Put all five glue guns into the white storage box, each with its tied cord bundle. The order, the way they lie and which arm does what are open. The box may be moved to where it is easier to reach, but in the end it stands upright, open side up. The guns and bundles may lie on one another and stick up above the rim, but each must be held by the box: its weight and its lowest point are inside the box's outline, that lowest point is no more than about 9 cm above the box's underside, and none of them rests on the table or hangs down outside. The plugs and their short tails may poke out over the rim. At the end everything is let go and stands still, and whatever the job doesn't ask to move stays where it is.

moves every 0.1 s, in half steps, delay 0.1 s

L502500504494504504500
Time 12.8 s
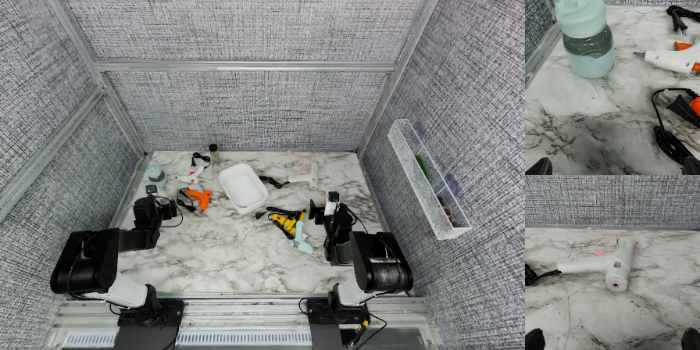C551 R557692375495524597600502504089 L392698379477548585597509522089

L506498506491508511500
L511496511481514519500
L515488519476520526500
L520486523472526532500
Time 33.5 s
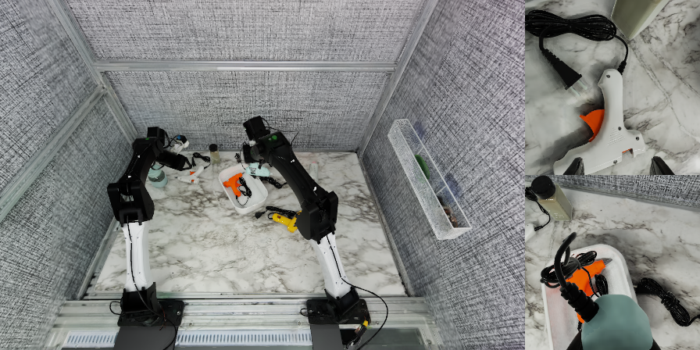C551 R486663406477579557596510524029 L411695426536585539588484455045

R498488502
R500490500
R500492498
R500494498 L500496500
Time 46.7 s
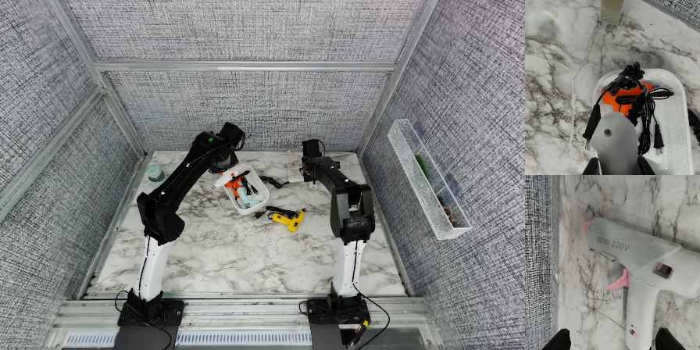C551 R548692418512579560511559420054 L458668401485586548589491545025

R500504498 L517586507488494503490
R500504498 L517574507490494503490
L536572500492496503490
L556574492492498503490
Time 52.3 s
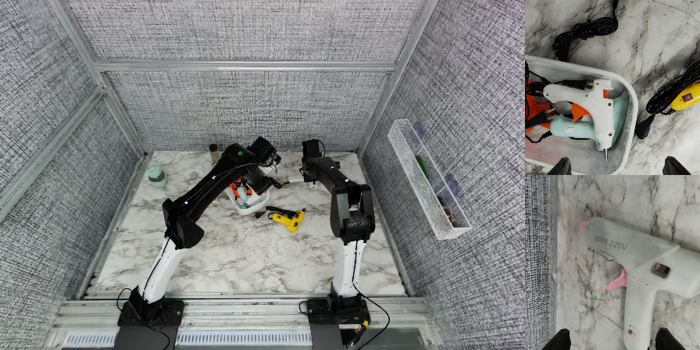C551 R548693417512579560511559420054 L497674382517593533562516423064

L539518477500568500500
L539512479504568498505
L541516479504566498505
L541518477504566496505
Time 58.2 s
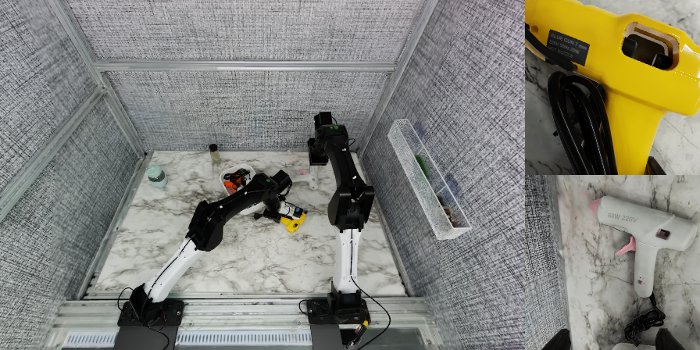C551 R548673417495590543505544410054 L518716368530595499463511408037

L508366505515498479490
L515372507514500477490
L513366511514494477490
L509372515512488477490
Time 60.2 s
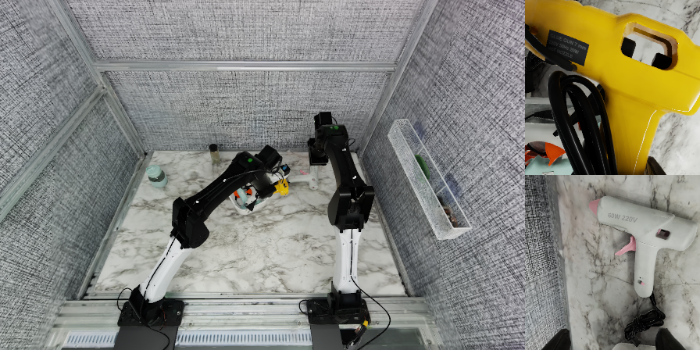C551 R548673417495590543505544410054 L504686383522593529552514416037

L480414554518440469490
L480420558518440469490
L478422558518440469490
L476424560520440469490
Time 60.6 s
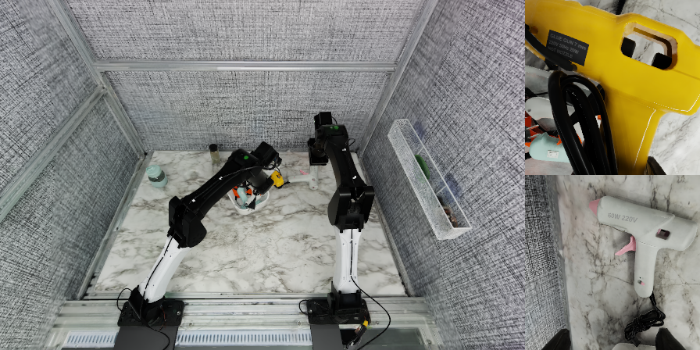C551 R548673417495590543505544410054 L499683387518592534574511433037

L476422560520440469490
L478422560522440466490
L476424560522440466490
L476424562524440466490
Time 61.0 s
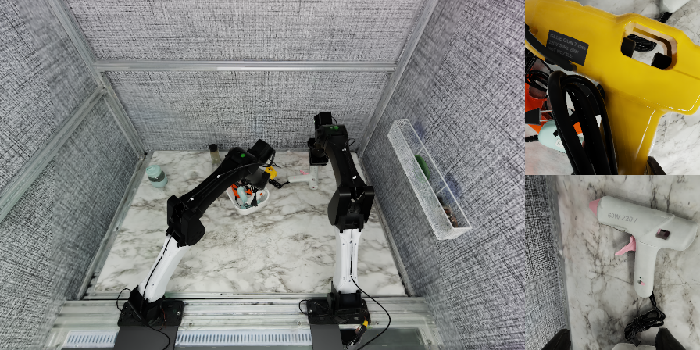C551 R548673417495590543505544410054 L494682392513591539590506456037

L474426560524440466490
L474428560524440466490
L474430560526440466490
L472432562526440466490
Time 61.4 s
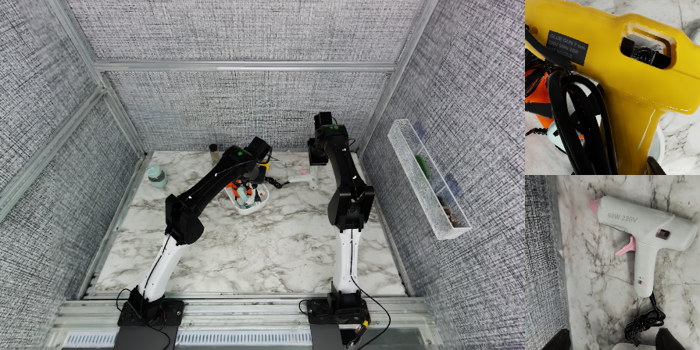C551 R548673417495590543505544410054 L490681397509589544598499483036

L472434562526440466490
L470436562526442466490
L472438560528446468490
L480440556528456472490
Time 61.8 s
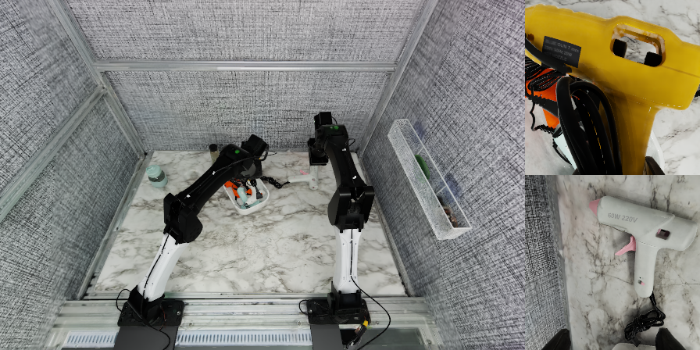C551 R548673417495590543505544410054 L485680402505587548599490509035

L483444549526462474490
L485444545524468476490
L483444543525470478490
L481442543525470480490
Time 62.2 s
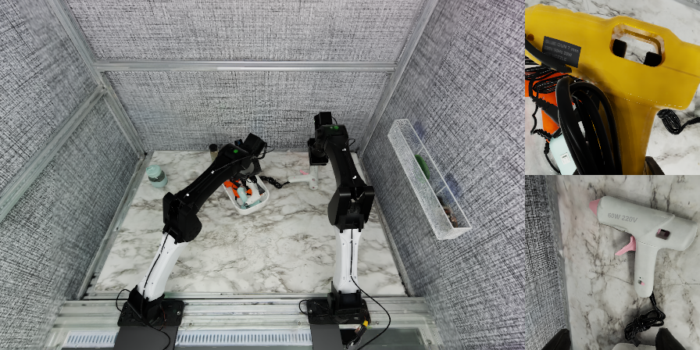C551 R548673417495590543505544410054 L483680405503585552595482525035

L481444543525472480490
L481444541525472480490
L487444539523478484490
L488444533521484487490
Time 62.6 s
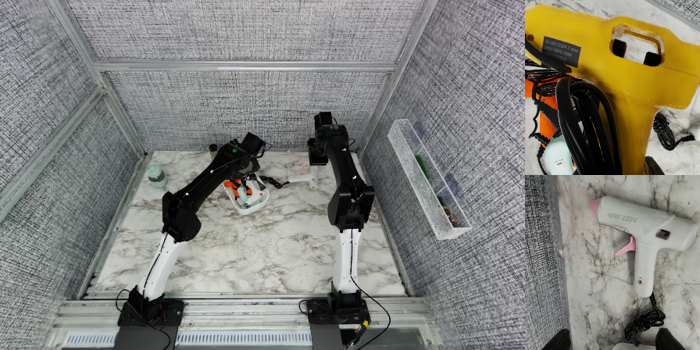C551 R548673417495590543505544410054 L481680407501584554590476536035

L492442531521490491490
L494450528520492493490
L494450526520494493490
L494450526520494493490
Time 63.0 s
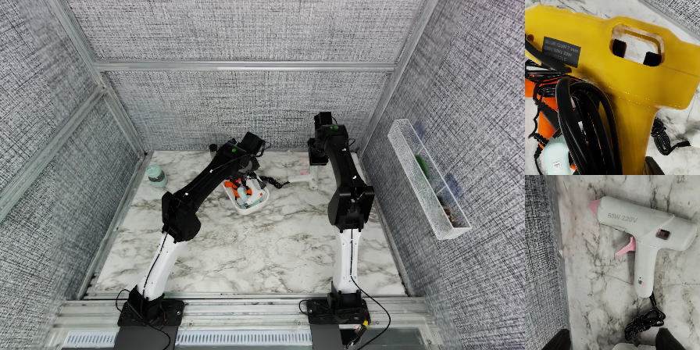C551 R548673417495590543505544410054 L480679408501584555589474539035

L494454524518496495490
L495458518516496495490
L499464510512498495490
L502470502508500495490
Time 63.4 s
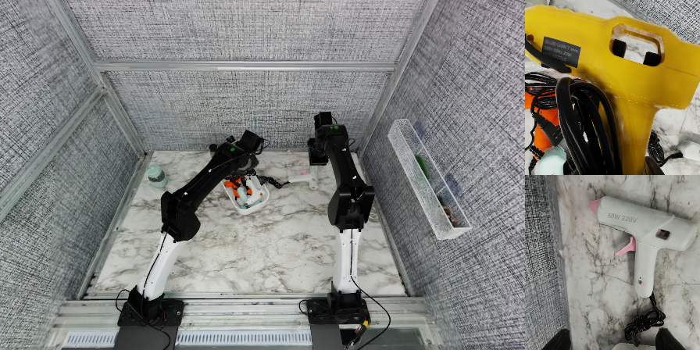C551 R548673417495590543505544410054 L480676411500580560587471539035

L502482498
L502500496
L500516496
L500522496494502504490
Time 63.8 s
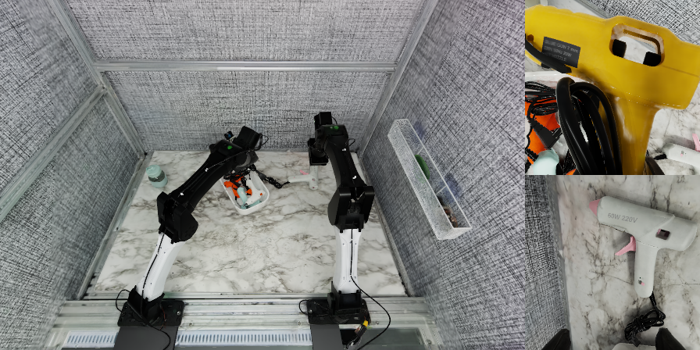C551 R548673417495590543505544410054 L480670412502577563586466538035

L502516496
L502510498
L502510498
L502510498
L502510498
L502508498
L502508500
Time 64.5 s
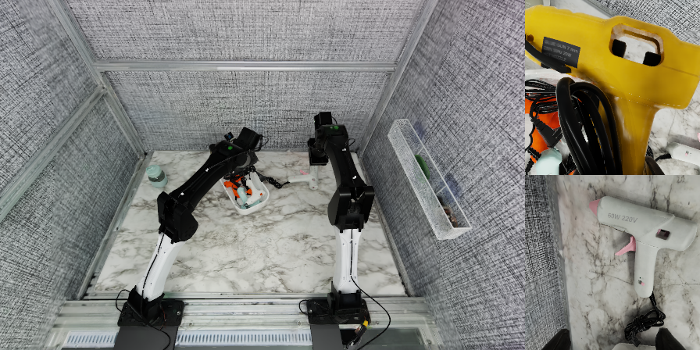C551 R548673417495590543505544410054 L479671411501578562586468539035

L502508500
L504506502
L504506502
L502506502
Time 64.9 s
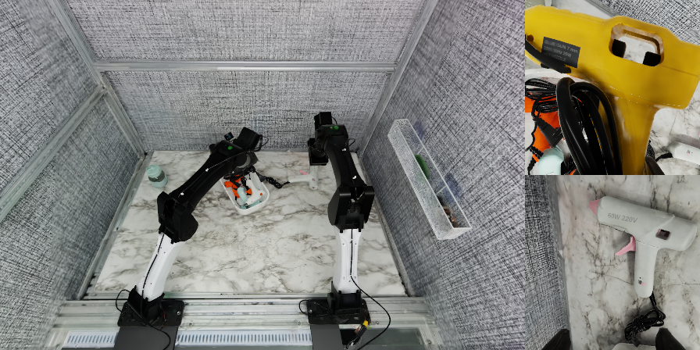C551 R548673417495590543505544410054 L479671411501578562587468539035

L502510502
L502512502
L502510500
L502506500
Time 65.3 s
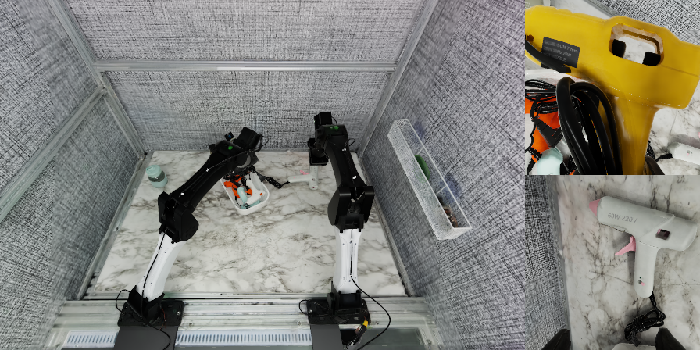C551 R548673417495590543505544410054 L479672412501578562587468538035

hold
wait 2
R492514499498500496500 L500520498496500500490
R484528499493502492500 L500540498492498503490
R474548498489502487500 L500570498486498505490
